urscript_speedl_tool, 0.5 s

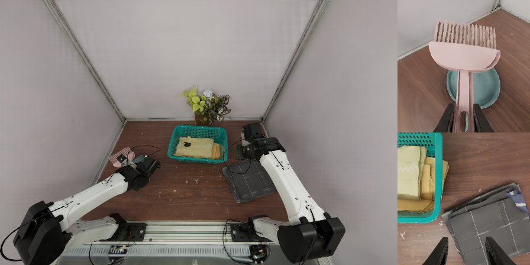R 213 597 359, 2 90 43, 100 1 -8, 45. L -361 671 317, -60 58 55, 65 -4 76, 21. Camera 798, -1 76 65, 100 1 0

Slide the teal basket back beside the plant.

speedl(in_tool([0.003, -0.002, 0.002, 0.00, -0.01, -0.01]), a=5) # right
rq_move(137) # right
speedl(in_tool([-0.047, 0.016, 0.052, 0.01, -0.47, -0.12]), a=5) # left
rq_move(255) # left
